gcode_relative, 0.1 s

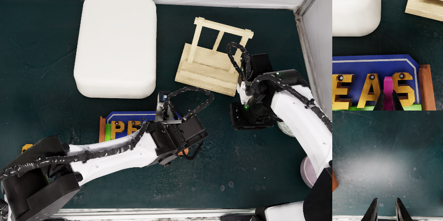R 264 -263 106, 0 0 -100, 1 -100 0, 26. L 274 -47 63, 57 -2 -82, -2 -100 0, 11. Camera -5 5 860, 38 -7 -92, -3 -100 7

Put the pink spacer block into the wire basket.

T1 G91 G1 X0.0 Y0.0 Z0.0 A0.0 B0.0 C0.0 S25.5
T2 G91 G1 X0.0 Y-0.1 Z3.3 A-0.4 B-0.2 C-0.3 S0.0
